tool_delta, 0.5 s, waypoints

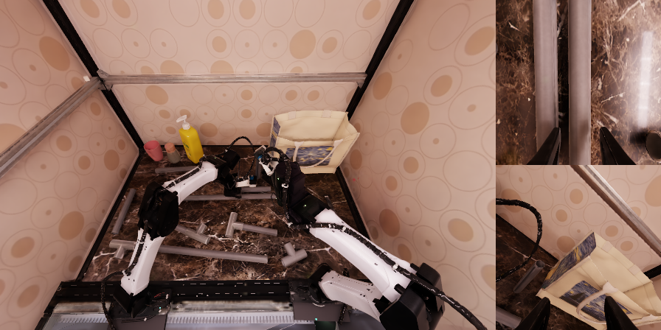R 99 476 430, -6 17 98, 75 -64 16, 53. L -37 740 446, 38 92 4, 3 4 -100, 38. Camera 795, 0 77 64, 100 -1 0

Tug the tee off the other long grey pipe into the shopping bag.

R500422465526486485495 L449534427501503501513
